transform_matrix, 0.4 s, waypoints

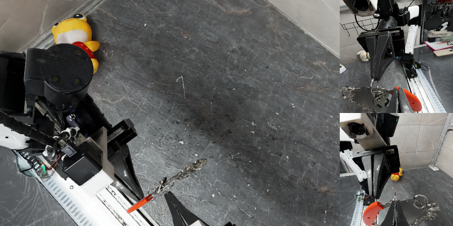R 134 -20 355, 21 97 -16, 98 -21 0, 1. L 107 30 348, -13 -96 -23, -97 17 -15, 3. Camera 145 -2 750, 19 18 -97, 70 -71 0
right matrix: 0.032 0.977 0.209 0.134 0.152 -0.212 0.965 -0.020 0.988 0.001 -0.155 0.355; gripper: 0.001
left matrix: -0.187 -0.974 -0.130 0.107 -0.204 0.168 -0.964 0.030 0.961 -0.153 -0.230 0.348; gripper: 0.003

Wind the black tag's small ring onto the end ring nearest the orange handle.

right matrix: 0.033 0.986 0.165 0.127 0.145 -0.168 0.975 -0.018 0.989 -0.008 -0.149 0.355; gripper: 0.000
left matrix: -0.197 -0.975 -0.103 0.113 -0.200 0.142 -0.969 0.030 0.960 -0.171 -0.223 0.350; gripper: 0.000
